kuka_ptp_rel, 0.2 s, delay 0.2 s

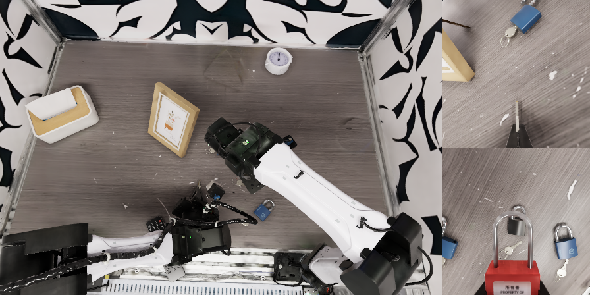R joints 44 95 79 -78 14 101, 230 -135 137, 14 -21 -97, -83 -55 0, 38. L joints -78 105 46 -12 -54 -32, 192 16 30, 82 -2 -58, -36 -80 -47, 2. Camera 66 -47 777, 34 0 -94, 3 -100 1

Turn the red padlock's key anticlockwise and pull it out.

R: GRIP(0.0)
L: PTP_REL {A1 0.09, A2 -0.40, A3 -0.70, A4 1.24, A5 0.11, A6 0.77}
L: GRIP(13.9)
